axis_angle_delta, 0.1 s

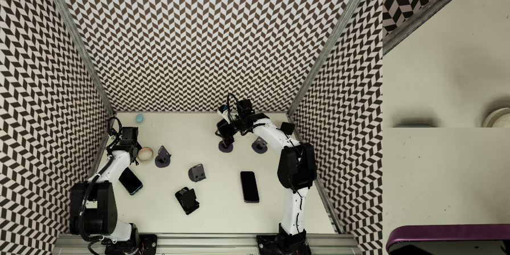R 500 -101 143, 44 47 -77, 69 -72 -5, 93. L 367 393 135, 48 49 -72, 71 -71 -1, 93. Camera -112 63 905, 63 0 -78, 0 -100 0

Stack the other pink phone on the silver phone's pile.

right position: 1.0 -0.2 -0.5; rotation: -0.18 -0.29 -0.94 2.1; gripper: 9.4
left position: 0.0 0.0 0.0; rotation: -0.67 0.17 -0.72 0.1; gripper: 9.4
